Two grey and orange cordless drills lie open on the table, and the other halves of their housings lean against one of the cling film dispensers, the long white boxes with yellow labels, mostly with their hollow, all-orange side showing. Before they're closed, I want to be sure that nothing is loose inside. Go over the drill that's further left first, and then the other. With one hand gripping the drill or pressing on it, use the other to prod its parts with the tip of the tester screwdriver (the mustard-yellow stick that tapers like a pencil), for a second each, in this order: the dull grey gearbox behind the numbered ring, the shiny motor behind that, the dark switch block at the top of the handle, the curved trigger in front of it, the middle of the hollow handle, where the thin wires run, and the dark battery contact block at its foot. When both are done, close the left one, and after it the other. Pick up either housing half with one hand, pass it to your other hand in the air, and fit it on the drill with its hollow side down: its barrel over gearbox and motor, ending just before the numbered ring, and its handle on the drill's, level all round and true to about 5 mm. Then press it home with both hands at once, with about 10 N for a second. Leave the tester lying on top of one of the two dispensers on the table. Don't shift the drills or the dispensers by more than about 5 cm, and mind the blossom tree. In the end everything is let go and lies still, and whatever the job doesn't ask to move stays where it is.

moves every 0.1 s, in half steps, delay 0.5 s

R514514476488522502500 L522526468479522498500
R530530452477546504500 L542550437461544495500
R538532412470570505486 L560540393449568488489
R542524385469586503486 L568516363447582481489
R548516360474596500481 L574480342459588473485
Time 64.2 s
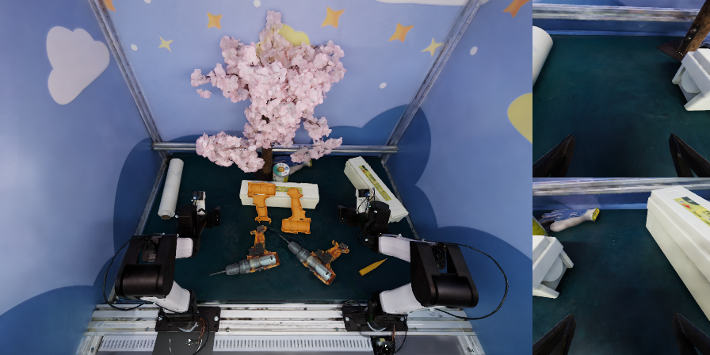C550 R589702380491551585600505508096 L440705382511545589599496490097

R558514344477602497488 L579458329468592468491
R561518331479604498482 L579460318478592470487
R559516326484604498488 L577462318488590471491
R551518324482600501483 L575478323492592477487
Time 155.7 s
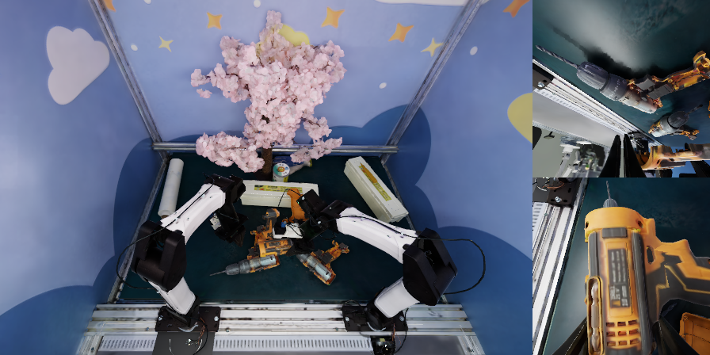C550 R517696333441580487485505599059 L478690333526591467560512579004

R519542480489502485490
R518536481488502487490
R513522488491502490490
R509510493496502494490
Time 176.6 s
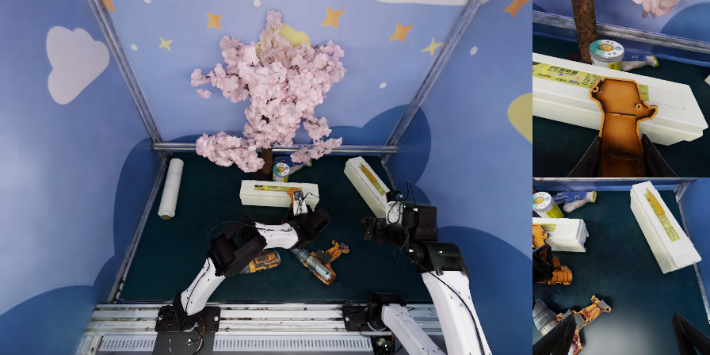C550 R590665341500572570600500499095 L532700383495536593599488510040

R469492503509476506500 L512378453494524455490
R447486503516460509500 L515350446496538423490
R416474499529436514500 L503356439497544410490
R398460496540422514500 L501370438497546406490
R390452490549414513500 L498384441494546407490
R386446484553410513500 L495390442493546409490
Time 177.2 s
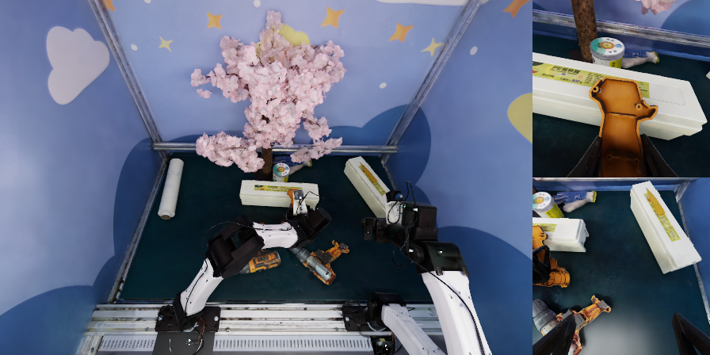C550 R590665341500572570600500500095 L532698380497540591599488508040

R388444479556410512500 L496378440492548406490
R388442472558410510500 L495364438494548403490
R389444471556410512500 L492352434496548402490
R389448466556410512500 L489346431496548402490
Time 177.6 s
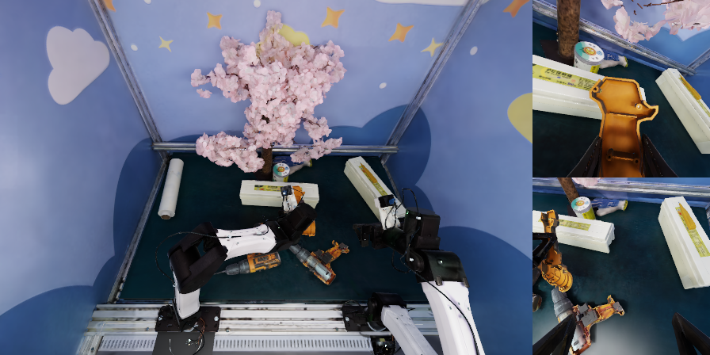C550 R580664339477563574597505526095 L529681371529540587589454492040

R389444466555408513500 L488346428499548400490
R391444465553408513500 L484344427499548400490
R396446469550408514500 L479350423501548401490
R401450467550410514500 L474350420501550401490
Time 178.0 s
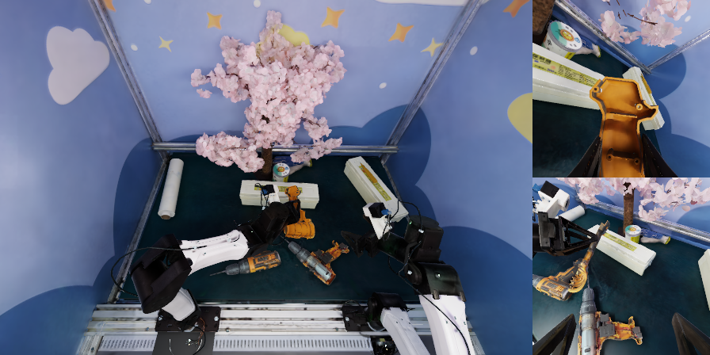C550 R566659336445543571579499561095 L525670364557529576562424483040

R408460465547414517500 L468360418502548408490
R414466463543420517500 L464370419504548415490
R432478471531436515500 L467398433506536438490
R449488477519454512500 L469424449505526455490
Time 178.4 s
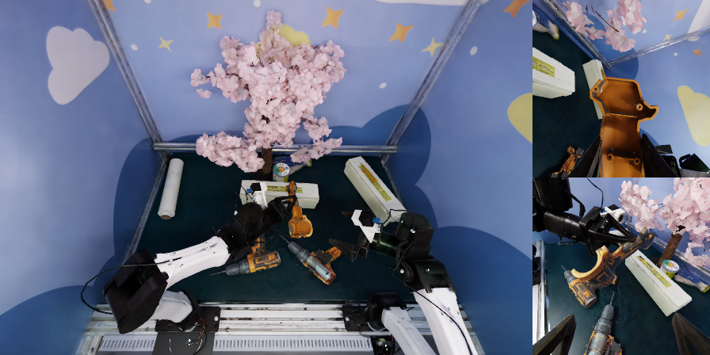C550 R550654332417526549547487587095 L522655357576505564522405480040

R474486485514472508500 L475442460508518469490
R486480486512482507500 L480454468507512477490
R494484489509488506500 L483458472509508484490
R495486491505490504500 L486464477508506486490
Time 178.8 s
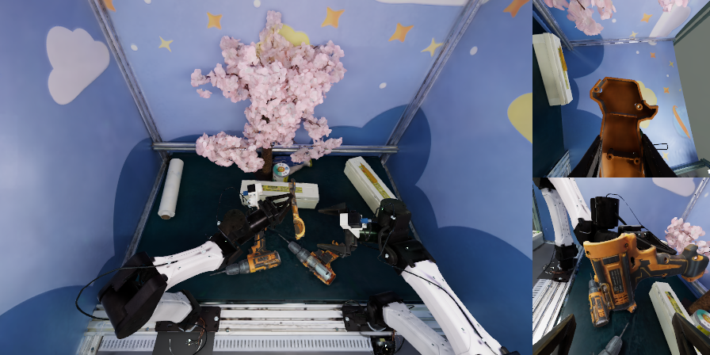C550 R536652329402515514510475596095 L519644351583478551484402486040

R495488491504492501500 L486468477507506488490
R495490491504492501500 L486468477507504488490
R496490494504494501500 L486470481508504490490
R497492497 L491474486507502492490
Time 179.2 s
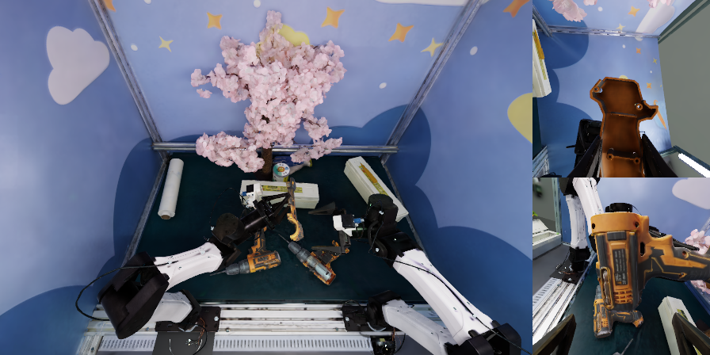C550 R532652328401512503499471596095 L517640348584469546472405488040

R498494499 L495486491504502495490
R498496499
L502506501
L501506503
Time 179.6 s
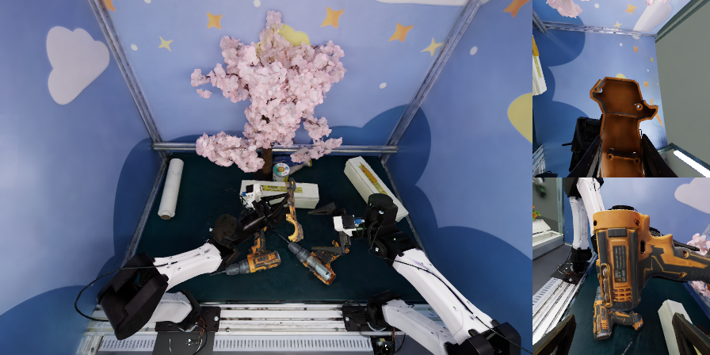C550 R532651327401512501497469595095 L517638346583466544469406487040

L501504503
L501504503
L501504503
L501504503
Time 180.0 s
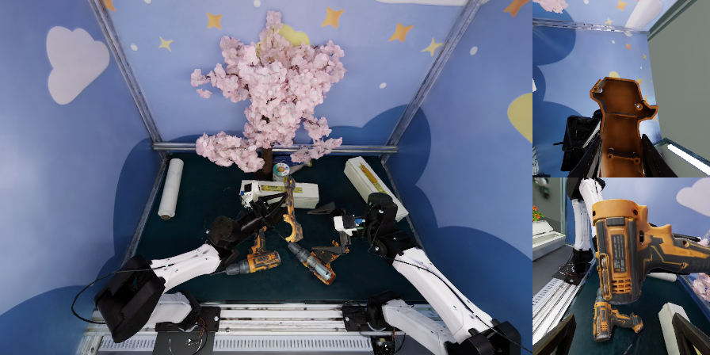C550 R531650327401511499496468595095 L516635345583462542465407485040

L501504503
L501504503
L501504503
R480496507501504503500 L501504503
R458492513503506503500 L502504501
R445498513501506503500 L501504503
R447512515496508500500 L502504501
R456516513494508498500 L502504501
R462520509494508498500 L502504501
R479518509494506498500 L502504501
R492516510494506498500
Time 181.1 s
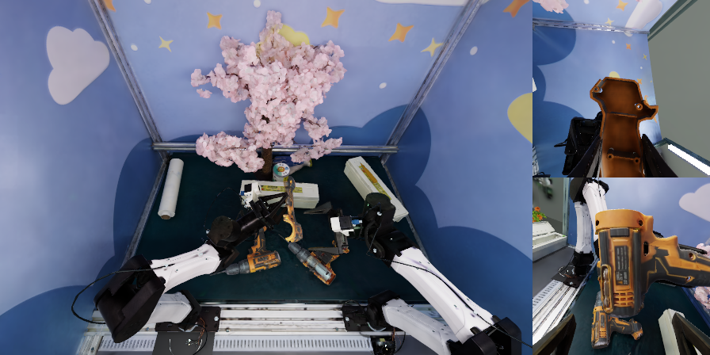C550 R528649326401510497494466594095 L516635345583462542465407485040

R502516512494506498500
R503514510494506498500
R501514509494506498494
R501514509494506498494
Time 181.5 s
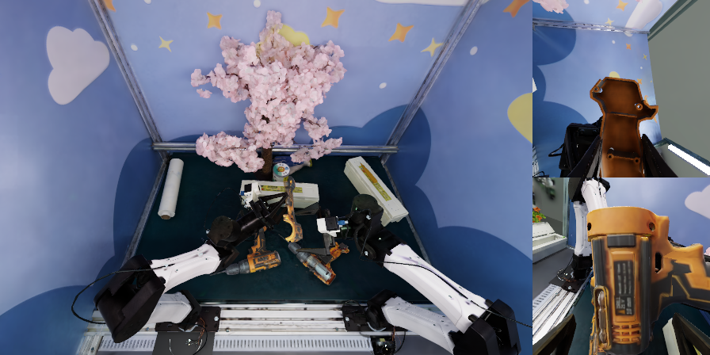C550 R519649325401510495492466594095 L516635345583462542465407485040

R501514509494506498490
R501514507496504499494
R500512504496504499489
R500508504498502499492
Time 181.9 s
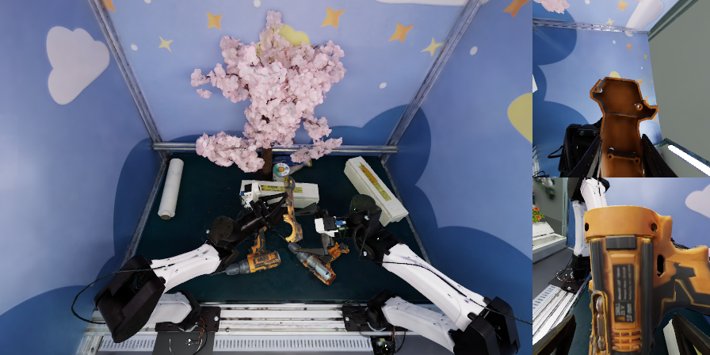C550 R519650325401510496492467594095 L516635345583463542466407485040

R501504503500502500485
R499500502500500500489
R500500500500500500473
R500500500500500500479
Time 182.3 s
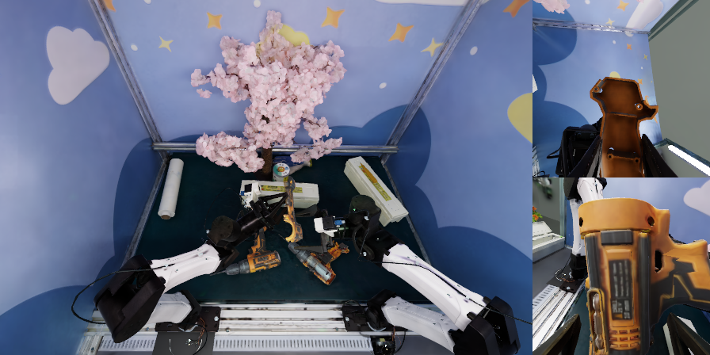C550 R519651326401511497494468595083 L516635345583463542466407485040

R500498500502500501489
R501496498506498502493
R501496498506498502493
R501496498506498502493
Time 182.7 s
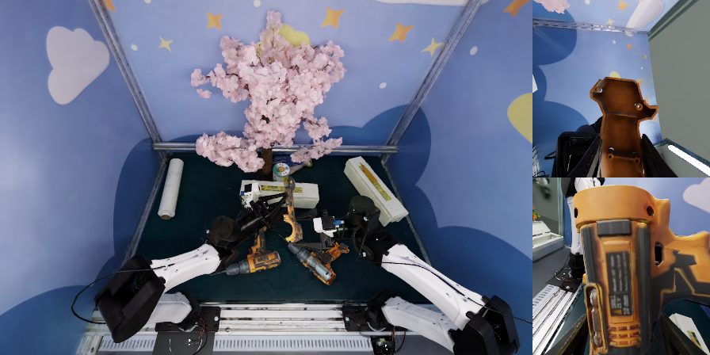C550 R519652326401511498495469595063 L516635345583463542466407485040

R499496497506498502490
R499496497
R499496497
R500496500
R500496500
R501496498504498501504
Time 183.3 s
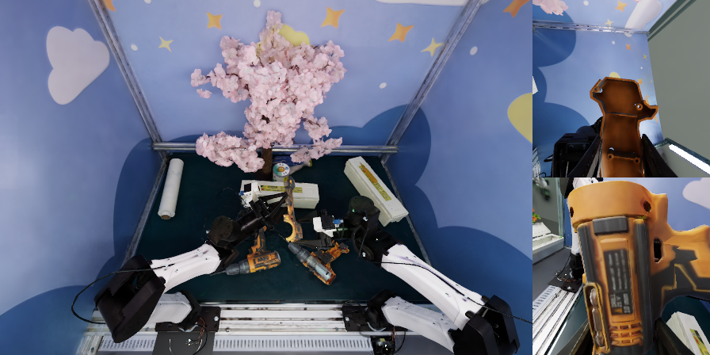C550 R519652326401512498495471596054 L515635345582462542466407484040

R499496497
R499496497504498501490
R499496497
R501496498 L500502500498500499531
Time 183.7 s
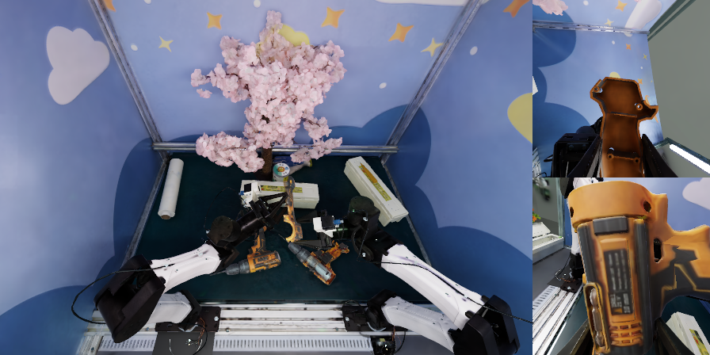C550 R519652326401511498495471596054 L515635345582462542466407483040

R501496498504498501504 L500500500500500500531
L500500500504498501520
R499504497491500496490 L499496497507498503500
R506508496487500495490 L489500489507500503500
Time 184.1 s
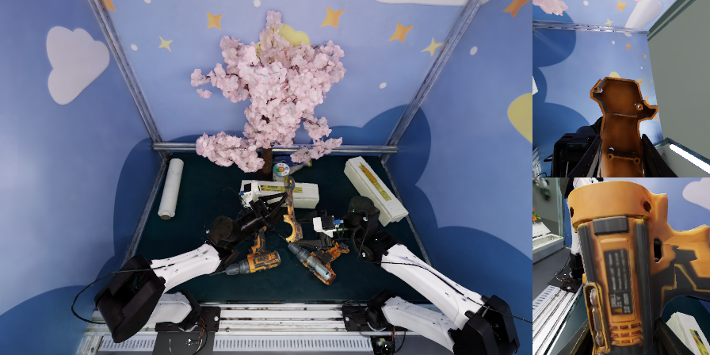C550 R519652326401511498495471596053 L515635345582462542466407483040

R512510492487498495490 L479504483508500501500
R532510496487500495504 L454514469508500501500
R549506500487504495500 L430512459511500500500
R550524509480518485490 L445508469508498501500
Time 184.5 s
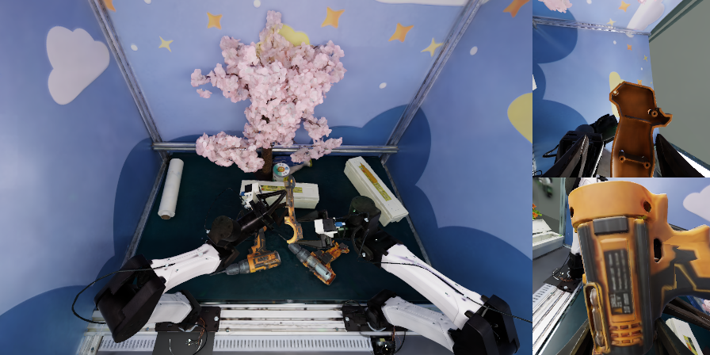C550 R518651326400509497494464593053 L516635345583463542465407488069

R540546512471528475490 L474502485507498503500
R544580509458540459490 L506530496490500520500
R556604512451552446504 L517568500472500536500
R572614507447558438500 L515594484461502555484
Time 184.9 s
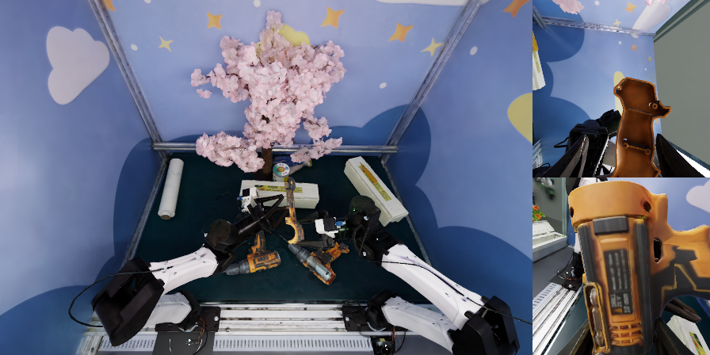C550 R521652326401511497493468595053 L512641344584467544467406490070

R585616504449560434490 L512608470454504568484
R590610506451560433490 L505606461458504573477
R592604507453560434504 L498608456462506578485
R587598513454562436500 L498618462467504582478
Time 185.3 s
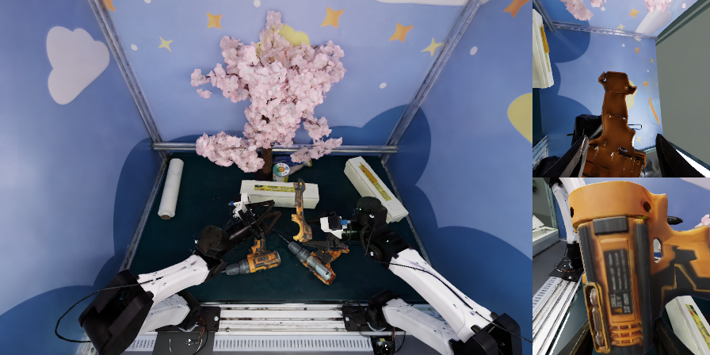C550 R526656327402519505500476597053 L507644342584469545469405492070

R582596520454564438490 L499620470473506584485
R580600521451566439490 L508624480477506585479
R577598518452566442504 L513628488478508588486
R573592512458562444500 L513622484473504588488
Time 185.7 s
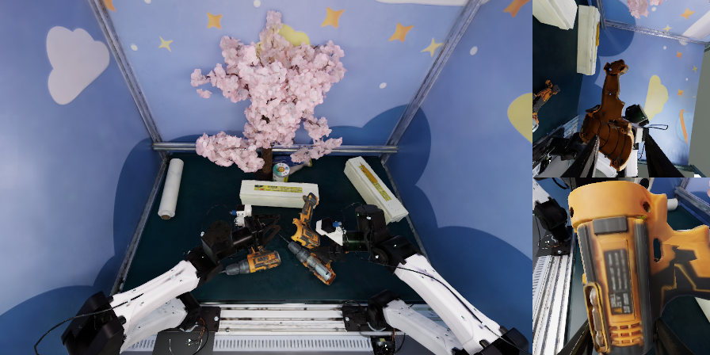C550 R536673328415549521522496598053 L510657337589502545495401516047

R568582508463560446490 L507610477470502585494
R551562503471544458490 L507582473471496577500
R535542499480532468504 L507566471471492572500
R522518500490520481500 L513538477481494553500
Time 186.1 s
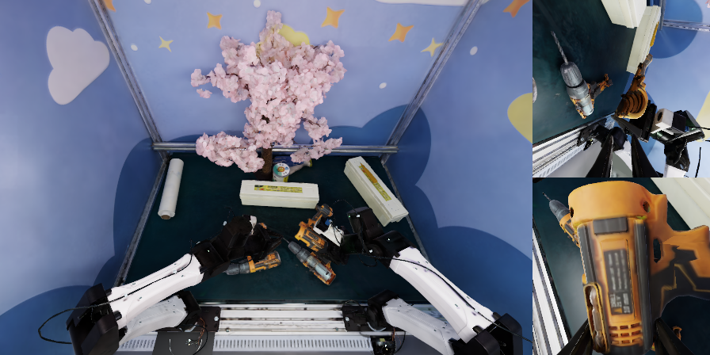C550 R548691331445580525551507586053 L513678331580549535537414536016

R515502500496514488490 L519518484490496535500
R513496501497510490490 L503504493498498521500
R511494500499508493504 L496496499501500513500
R509494499499506493500 L492492503503500508500
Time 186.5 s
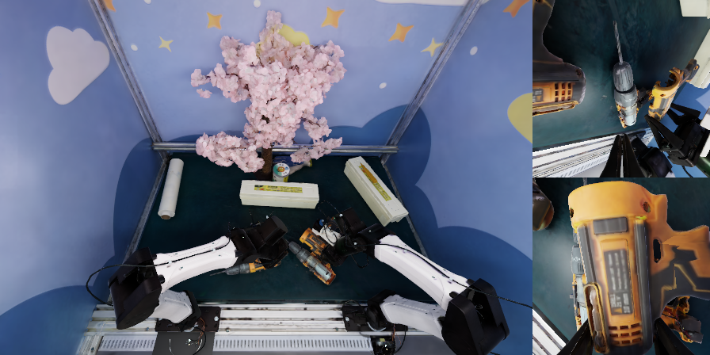C550 R555705332471594517570508571053 L518695327553583520568445548003

R509494499498506495500 L493492506504500506500
R507494499498506495490 L498490506505502504500
R505498498497504497490 L498490506505502504500
R504500495497502497504 L500492506505502504500
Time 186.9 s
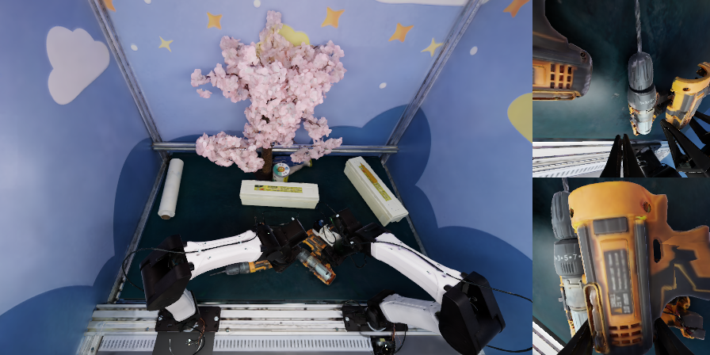C550 R556707332476596517573507568053 L522700324538591514575461553003

R503502497 L499496504
hold
R500500500500500500490
hold
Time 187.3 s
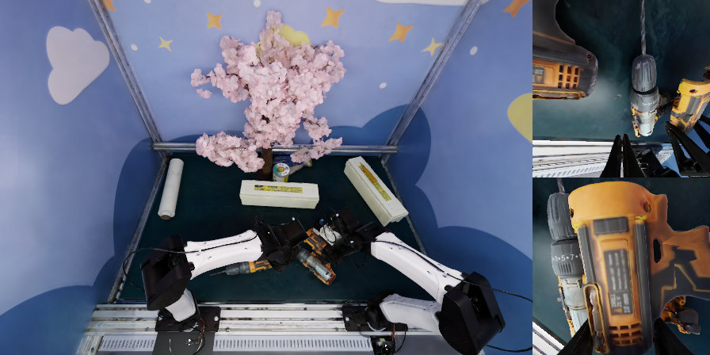C550 R557706332478596517575505566053 L521699324536592514575462554003

R499498502502500501504
hold
R502498479500502500500
R506496457498506499490
